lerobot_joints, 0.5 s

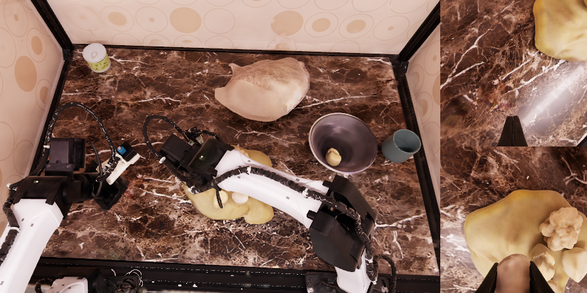R joints 62 117 95 -60 17 34, 272 27 101, 32 -3 -95, 34 -93 15, 32. L joints -3 66 43 -46 21 40, 246 239 121, 35 -37 -86, -71 -70 1, 2. Camera -2 8 866, 42 -1 -91, -1 -100 0
{"right_j1.pos": 62.3, "right_j2.pos": 116.5, "right_j3.pos": 95.5, "right_j4.pos": -59.9, "right_j5.pos": 17.4, "right_j6.pos": 34.4, "right_grip.pos": 34, "left_j1.pos": -3.1, "left_j2.pos": 65.5, "left_j3.pos": 43.3, "left_j4.pos": -45.7, "left_j5.pos": 20.7, "left_j6.pos": 40.1, "left_grip.pos": 2}

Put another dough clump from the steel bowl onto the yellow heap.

{"right_j1.pos": 62.1, "right_j2.pos": 118.0, "right_j3.pos": 92.0, "right_j4.pos": -54.8, "right_j5.pos": 16.4, "right_j6.pos": 30.6, "right_grip.pos": 32, "left_j1.pos": -3.1, "left_j2.pos": 65.5, "left_j3.pos": 43.3, "left_j4.pos": -45.7, "left_j5.pos": 20.6, "left_j6.pos": 40.1, "left_grip.pos": 1}
